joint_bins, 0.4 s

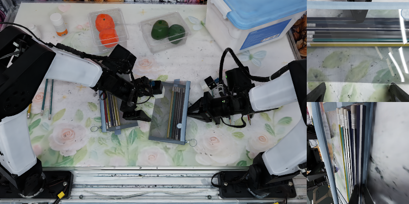R joints 10 96 23 6 -51 31, 224 -133 14, 12 81 -57, -10 -56 -82, 6. L joints -36 112 54 -8 39 53, 245 -9 14, -11 -68 -72, -99 16 0, 90. Camera -119 -8 704, 48 -2 -88, 0 -100 2

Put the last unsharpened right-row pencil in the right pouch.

128 128 128 128 128 127 0 128 128 128 128 128 128 245
